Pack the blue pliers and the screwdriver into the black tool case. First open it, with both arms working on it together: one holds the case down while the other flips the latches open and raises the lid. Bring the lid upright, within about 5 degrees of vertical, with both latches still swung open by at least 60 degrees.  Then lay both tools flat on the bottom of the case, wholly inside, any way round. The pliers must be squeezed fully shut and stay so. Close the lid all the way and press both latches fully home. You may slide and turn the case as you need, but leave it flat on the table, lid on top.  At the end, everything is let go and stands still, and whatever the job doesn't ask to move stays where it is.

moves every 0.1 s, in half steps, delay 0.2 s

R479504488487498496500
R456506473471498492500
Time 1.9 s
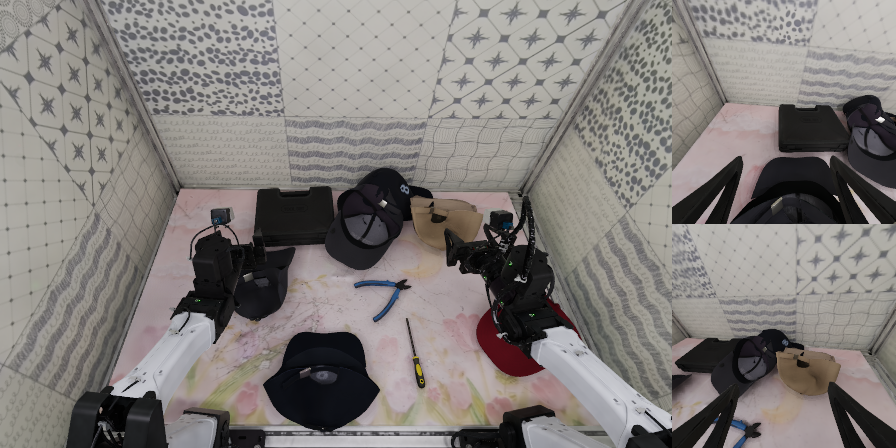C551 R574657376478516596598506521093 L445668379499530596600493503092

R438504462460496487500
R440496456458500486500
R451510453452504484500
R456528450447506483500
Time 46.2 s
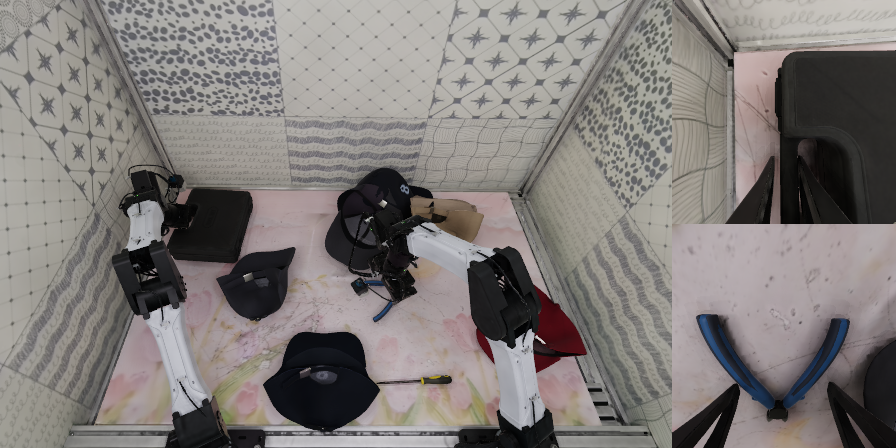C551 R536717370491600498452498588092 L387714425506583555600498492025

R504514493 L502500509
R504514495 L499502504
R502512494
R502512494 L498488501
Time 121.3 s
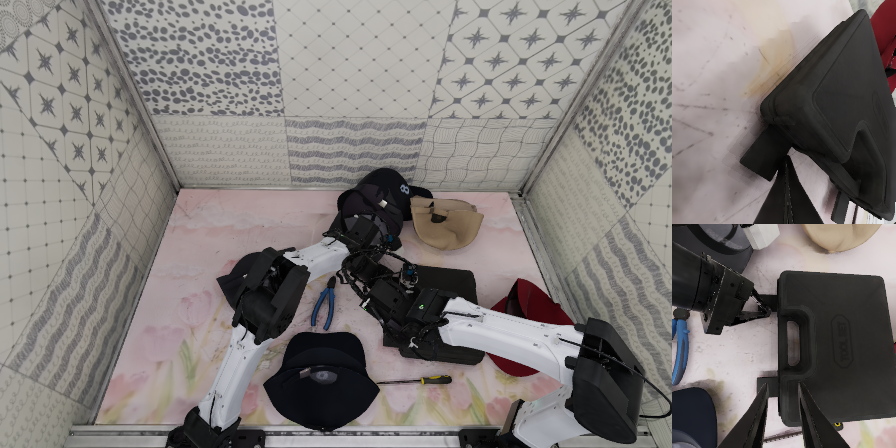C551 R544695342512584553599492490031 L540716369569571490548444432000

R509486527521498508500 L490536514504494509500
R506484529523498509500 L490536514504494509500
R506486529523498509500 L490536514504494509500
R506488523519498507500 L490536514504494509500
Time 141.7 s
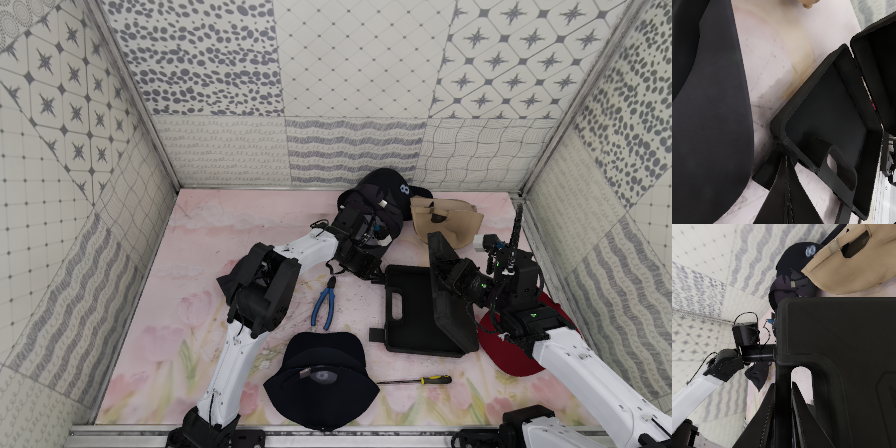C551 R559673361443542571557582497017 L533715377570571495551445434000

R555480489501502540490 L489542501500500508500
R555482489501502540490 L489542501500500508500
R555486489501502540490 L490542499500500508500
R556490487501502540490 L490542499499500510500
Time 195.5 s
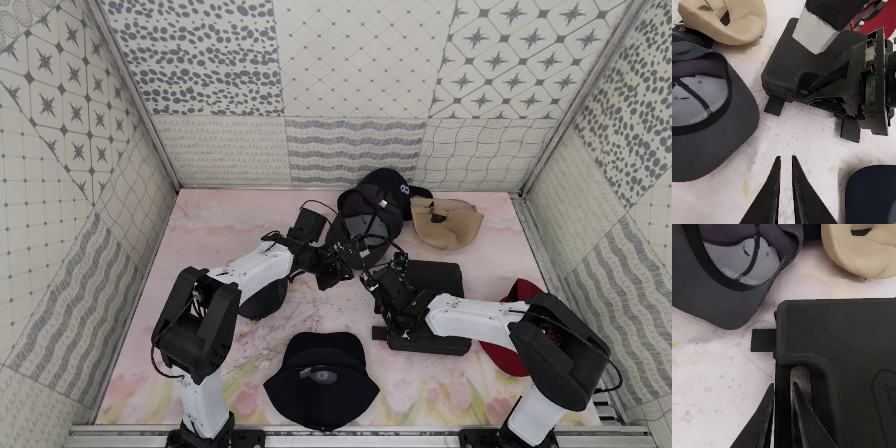C551 R540709364503574568600502494020 L511696368568572515525497403012

R513512491496500491500
R515512492496500491513
R515514492496500491513
R510512493496500493507
R510514493496500493500
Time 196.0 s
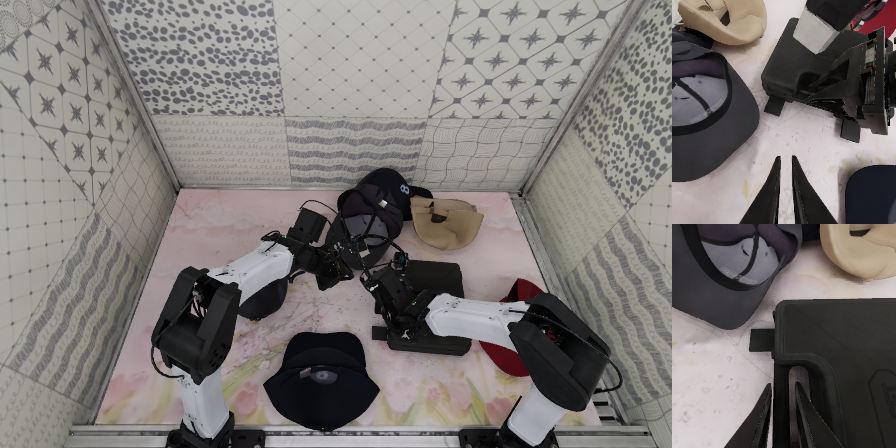C551 R540709364504574568600501493028 L511696368568572515525497403012

R510514493496500493500
R510514493496500493500
R510514493496500493500
R510514493496500493500
R507468490496500493500
R504424485495500495500
R526408480486500498500
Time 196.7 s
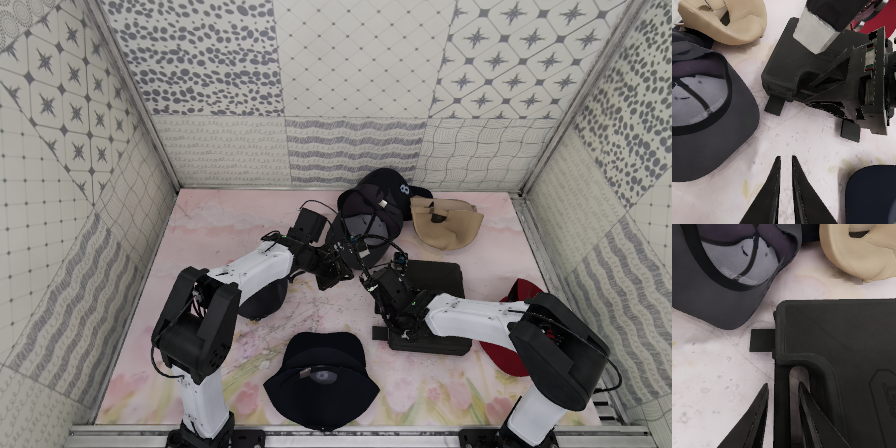C551 R540709364504573568600501493031 L511696368568572515525497403012

R548404478477500506500
R572434473464500509500
R585470466454498510500
R556494464460494509500
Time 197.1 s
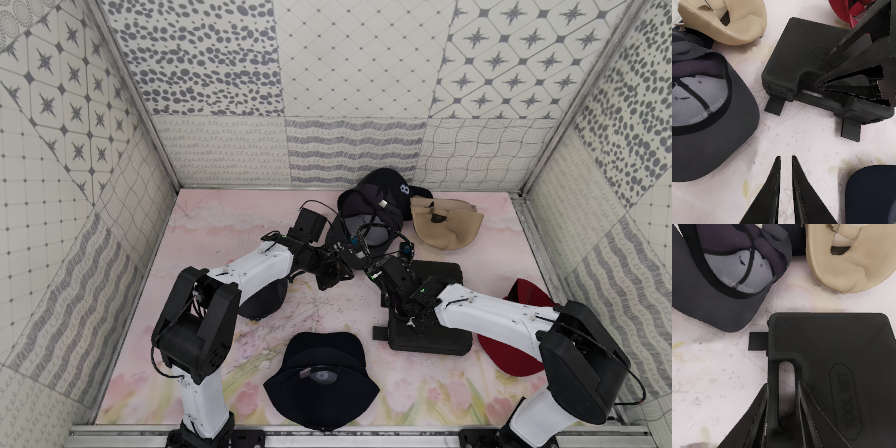C551 R545698362508577563600497492031 L511696368568572515525497403012

R547498459457490513500
R544490461458490515500
R531480471468490518500
R530492484470492518500
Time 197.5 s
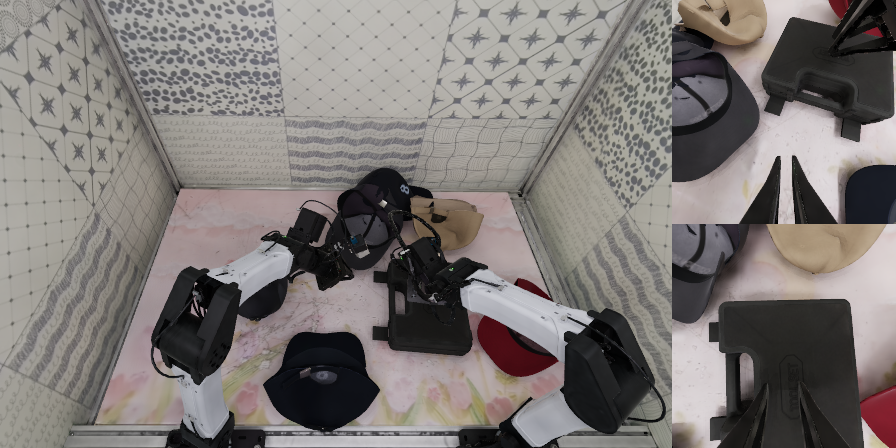C551 R560698359510589544599494490031 L511696368568572515525497403012

R524510490468490518500
R509520496474490518500
R496530499482492513500
R481526495492490512500
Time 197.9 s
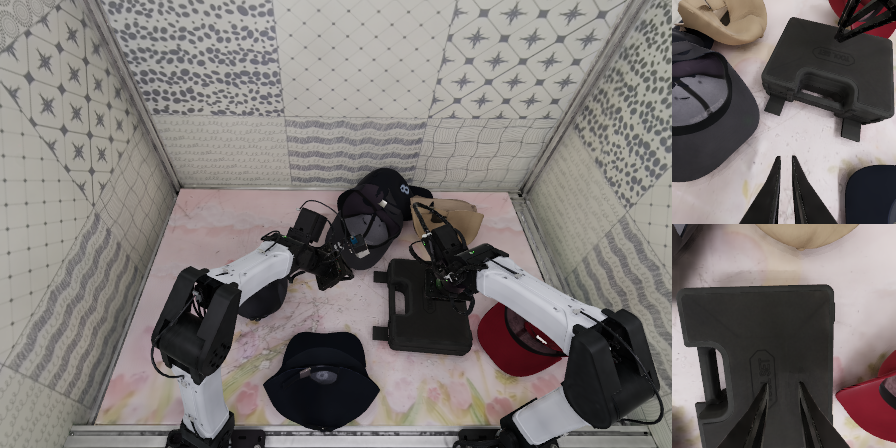C551 R569698358508595529599495490032 L511696368568572515525497403012

R474522495496492513500
R481524486493494510500
R484528475487496509500
R488530468485496508500
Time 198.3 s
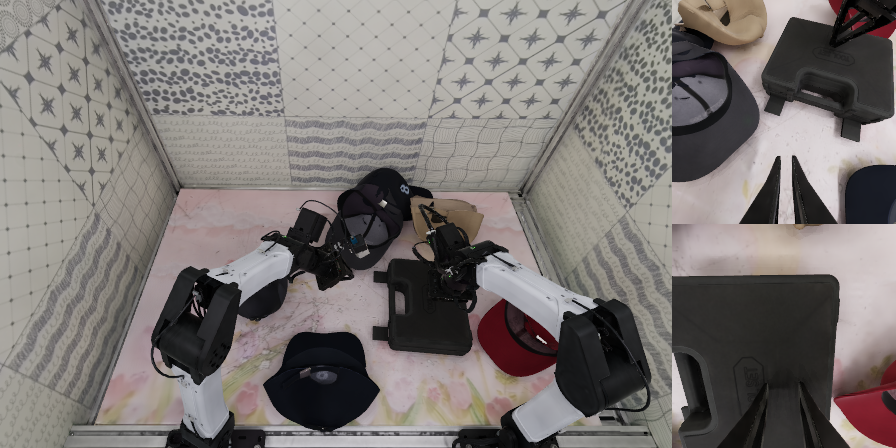C551 R570702358507597523600495491032 L511696368568572515525497403012

R490532462481496507500
R491536458479496507500
R491536460479496507500
R492538454477496506500
R493542450476496506500
R495546445474496505500
R496550441470496504500
R497552437468496503500
R497552437468496503500
R497552437468496503500
R497552437468496503500
R497552437468496503500
R497552437468496503500
R497552437468496503500
R497552437468496503500
R497552437468496503500
R497552437468496503500
R497552437468496503500 L516522515501506498500
R497552437468496503500 L531542532501514496500
R497552437468496503500 L546562544501520496500
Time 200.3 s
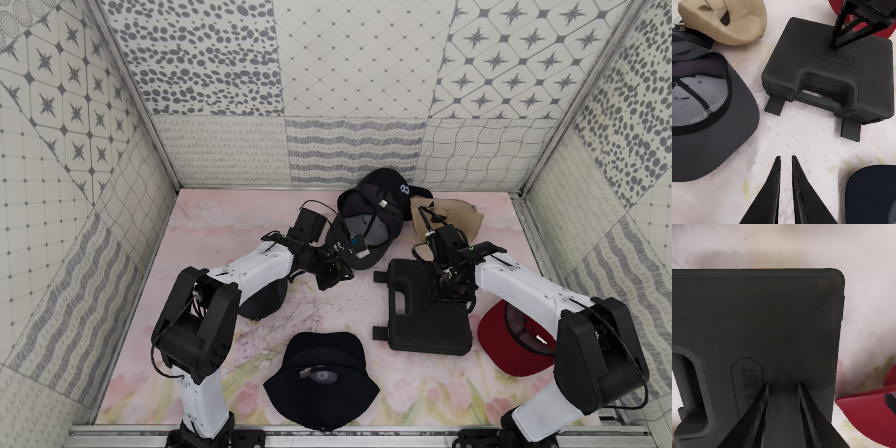C551 R570703357507597522600495492032 L511696368568572515525498403012

R497552437468496503500 L535560531499518498500
R497552437468496503500 L535564524499518498500
R497552437468496503500 L537556523501518496500
R497552437468496503500 L542556529502520494500
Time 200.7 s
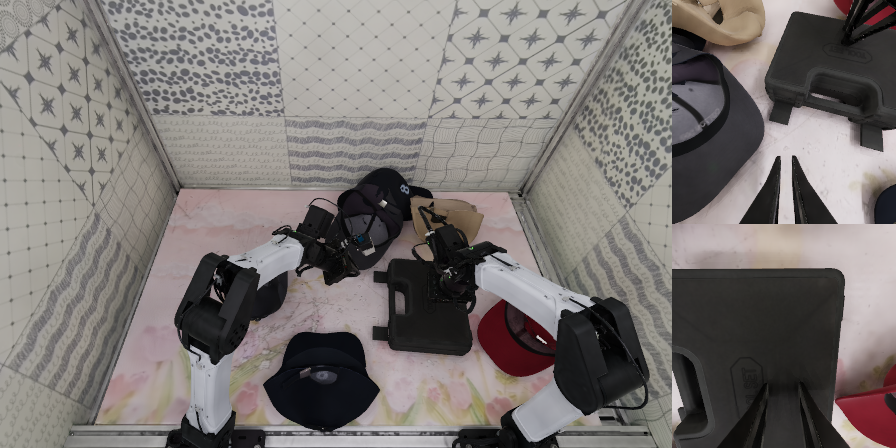C551 R570703357507597522600495492032 L516703374569571511518497402012

R497552437468496503500 L534556518501516496500
R497552437468496503500 L526556505499512498500
R497552437468496503500 L521550500499510498500
R497552437468496503500 L521546500501508498500
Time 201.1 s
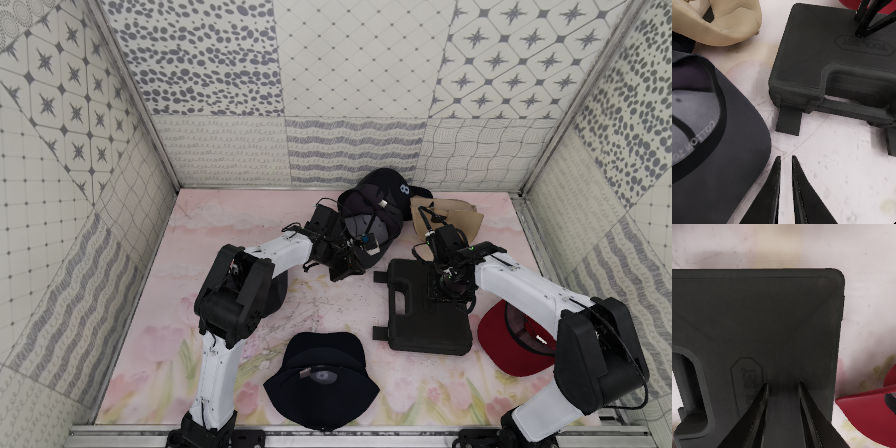C551 R570703357507597522600495492032 L520709379571570507512498401012

R497552437468496503500 L517542499501506498500
R497552437468496503500 L515540498
R497552437468496503500 L514540496
R497552437468496503500 L515546492496504501500
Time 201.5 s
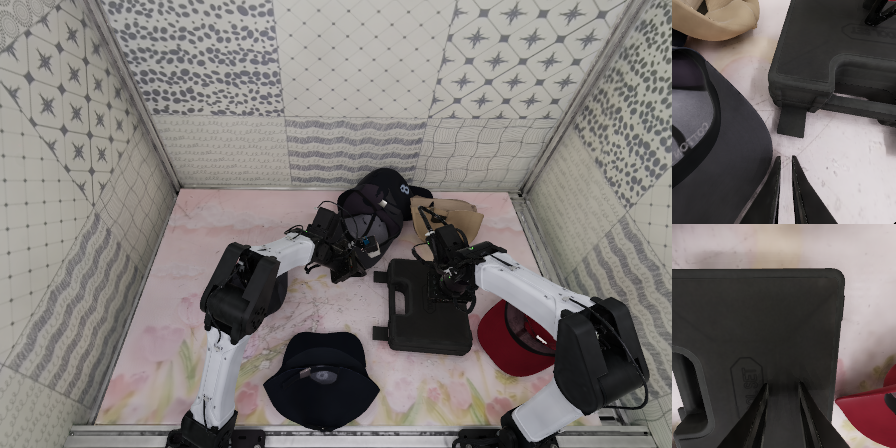C551 R570703357507597522600495492032 L521712380572569506511498401012

R497552437468496503500 L513550489496506501500
R497552437468496503500 L514550487496506501500
R497552437468496503500 L514542487496504501500
R497552437468496503500 L514536487
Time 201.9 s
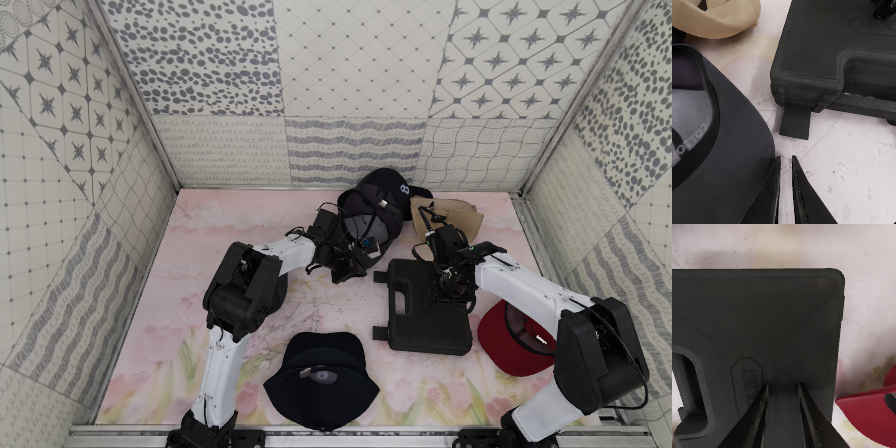C551 R570703357507597522600495492032 L521715381572569507511499401012

R497552437468496503500 L512532487
R497552437468496503500 L510534486496504501500
R497552437468496503500 L510534486495504503500
R497552437468496503500 L509534484495504503500
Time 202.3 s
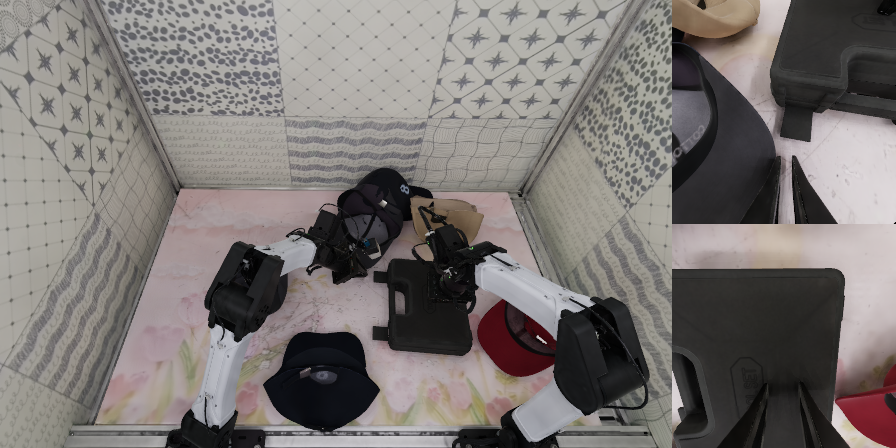C551 R570703357507597522600495492032 L522716381573568507510500401012

R497552437468496503500 L509534484493504502500
R497552437468496503500 L509534484493504502500
R497552437468496503500 L509534484493504502500
R497552437468496503500 L509534484493504502500
R497552437468496503500 L509534484493504502500
R497552437468496503500 L508530486496504501500
R497552437468496503500 L505516491
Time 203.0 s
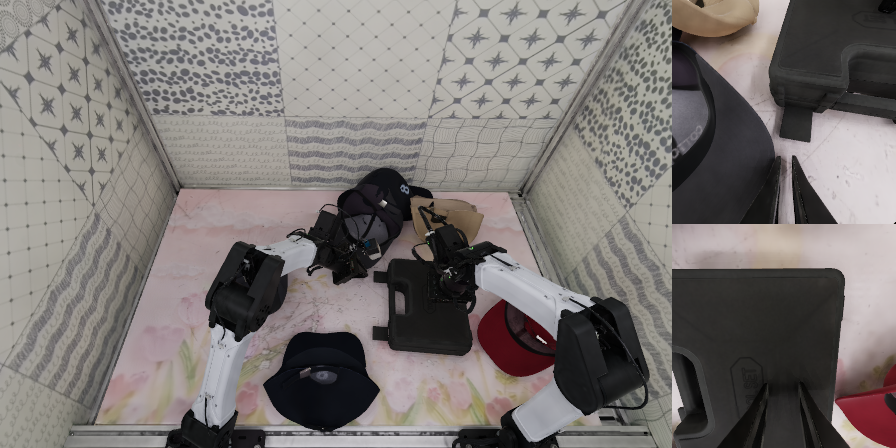C551 R570703357507597522600495492032 L522717380572569506510499400012

R497552437468496503500 L501506496
R497552437468496503500 L499506496
R497552437468496503500 L499506496
R497552437468496503500 L499506496
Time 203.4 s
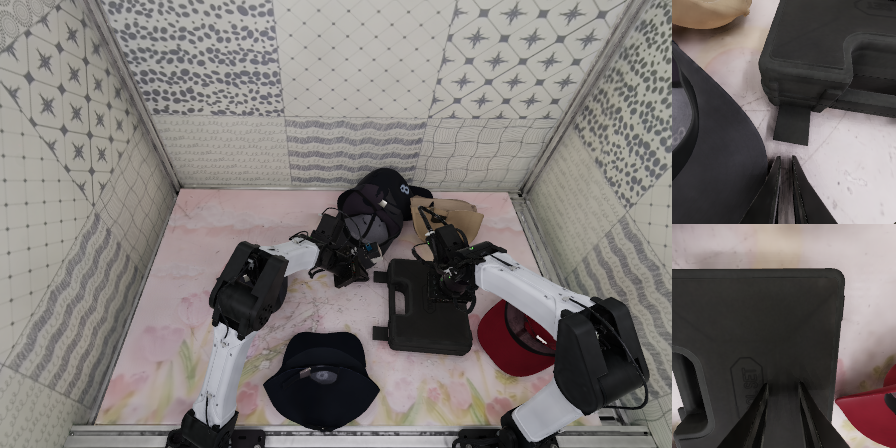C551 R570703357507597522600495492032 L523719380572569505509498400012

R497552437468496503500 L499506496
R497552437468496503500 L499506496
R497552437468496503500 L499508496
R497552437468496503500 L499508496
R497552437468496503500 L497506495
R497552437468496503500 L497506495
R497552437468496503500 L497506495
R497552437468496503500 L497506495
R497552437468496503500 L497506495
R497552437468496503500 L499506498
R497552437468496503500 L497506497
R497552437468496503500 L497506497
R497552437468496503500 L509506496
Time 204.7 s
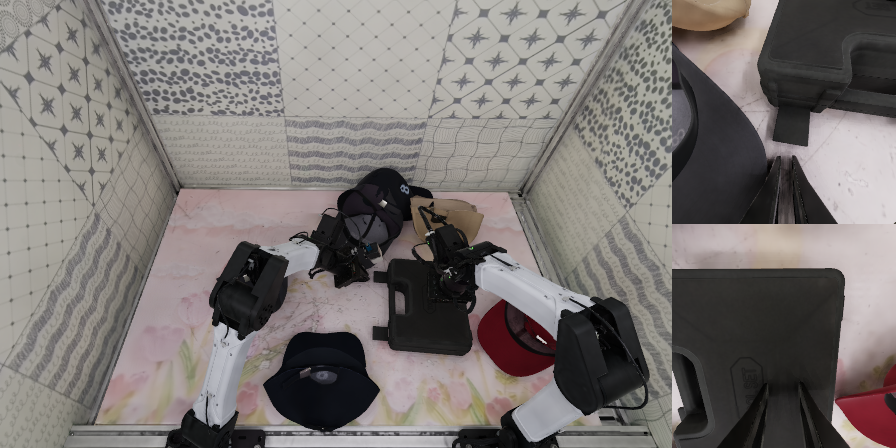C551 R570703357507597522600495492032 L524719379573568505508498400012

R497552437468496503500 L521506493
R497552437468496503500 L531506494
R497552437468496503500 L537506496
R497552437468496503500 L525506501497494503500
R497552437468496503500 L520506502497494503500
R497552437468496503500 L522498502499496504500
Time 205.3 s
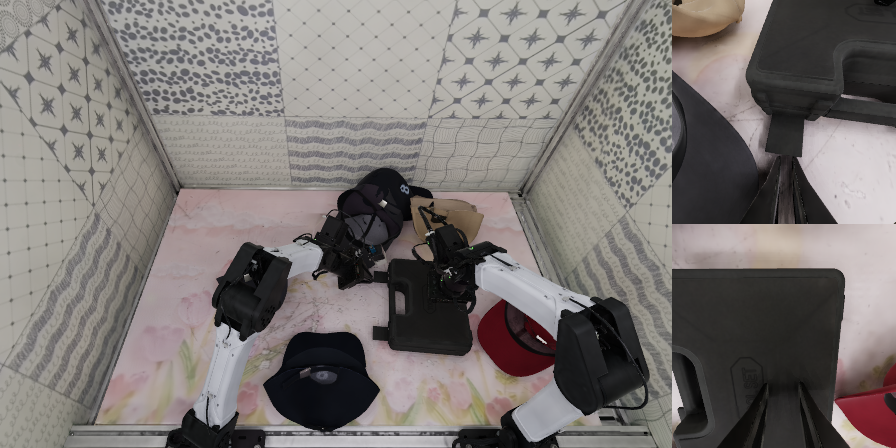C551 R570703357507597522600495492032 L526719378573568504507498400012

R497552437468496503500 L522488502
R497552437468496503500 L522480502
R497552437468496503500 L524472503
R497552437468496503500 L524464503
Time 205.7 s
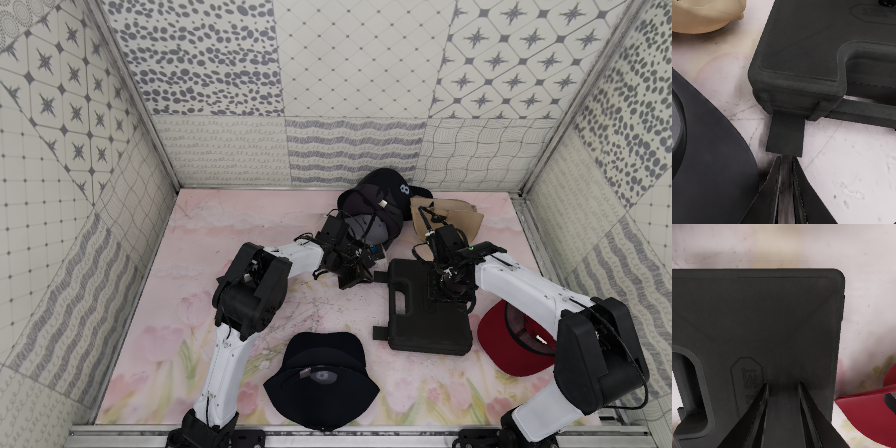C551 R570703357507597522600495492032 L526719378572569504508497400012

R497552437468496503500 L527454501
R497552437468496503500 L529448502
R497552437468496503500 L533442501504500495500
R497552437468496503500 L541438501504500493500
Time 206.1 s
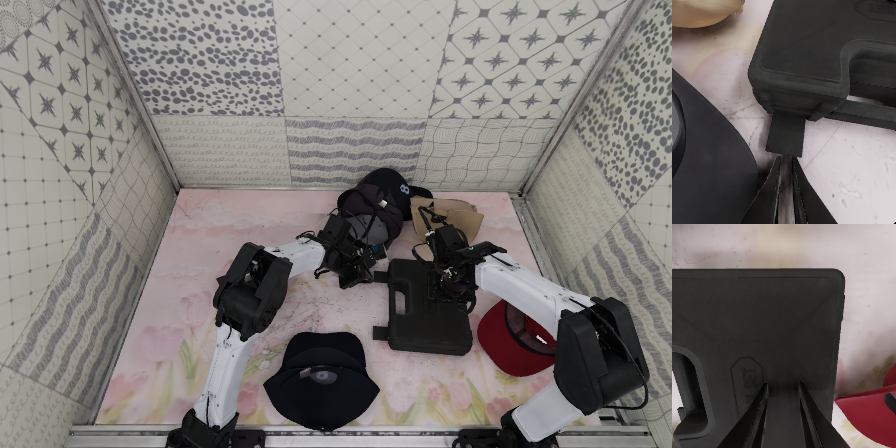C551 R570703357507597522600495492032 L526719378570571504509496400012

R497552437468496503500 L549434502505500491500
R497552437468496503500 L558434502507502490500
R497552437468496503500 L566436500508504488500
R497552437468496503500 L575438501510506486500
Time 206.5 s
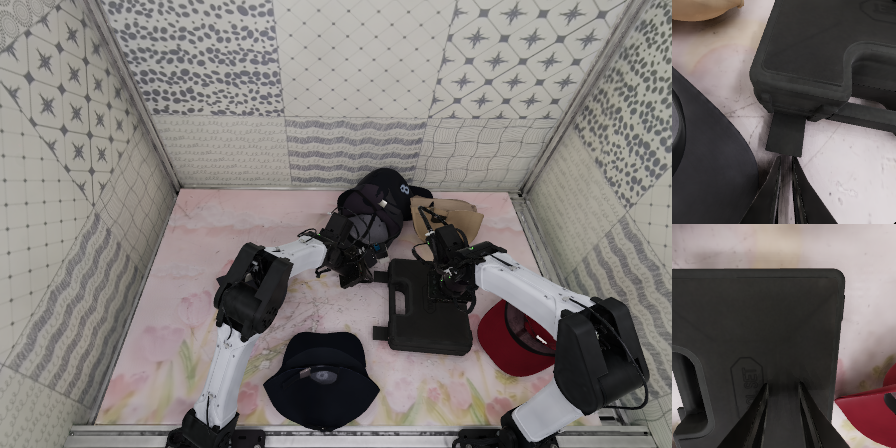C551 R570703357507597522600495492032 L526718378568573504511495401012

R495552436468496503500 L577444499509506484500
R493552438469496506500 L574454494508506486500
R492554440469496506500 L571462493506506485500
R490554441469496508500 L563474491503506488500
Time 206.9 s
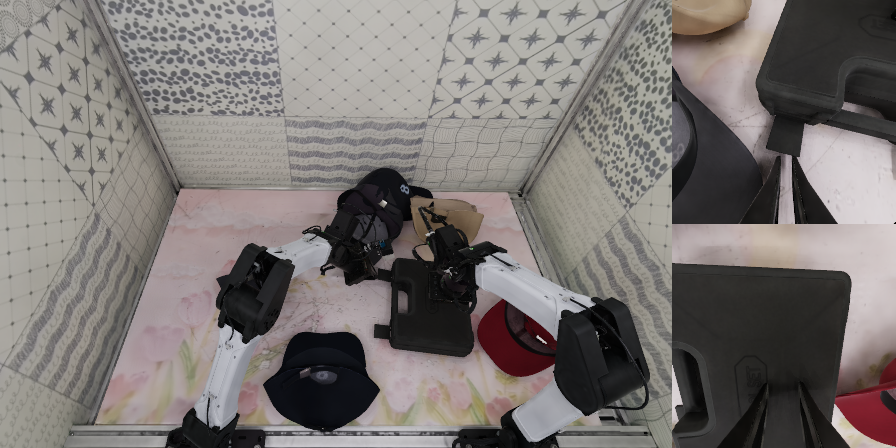C551 R571703357508597522599493491032 L530715379568574505512496401012

R490552441469496508500 L541486503500500492500
R490554441469496508500 L521488514502496494500
R490554441469496508500 L516486517502494494500
R490552441469496508500 L511482520504494495500
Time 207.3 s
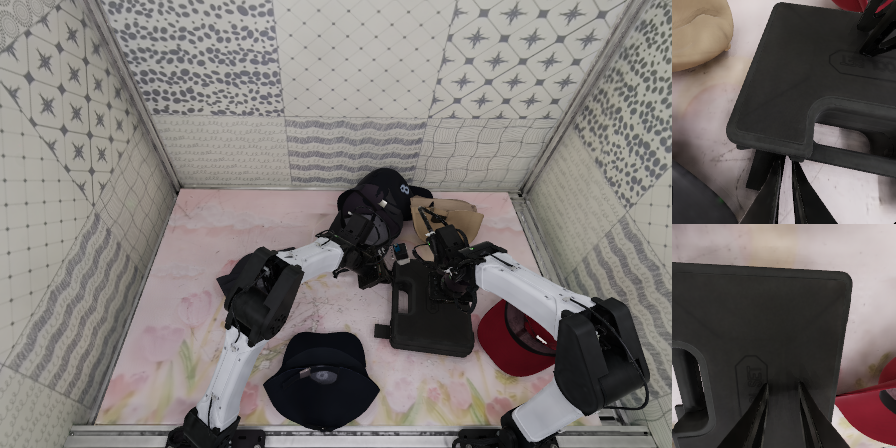C551 R571703357509597522599493491032 L538714375570571502507497400012

R490552441469496508500 L512480518504496495500
R490554441469496508500 L512480518504496495500
R490552441469496508500 L512480518504496495500
R490554441469496508500 L512480518504496495500
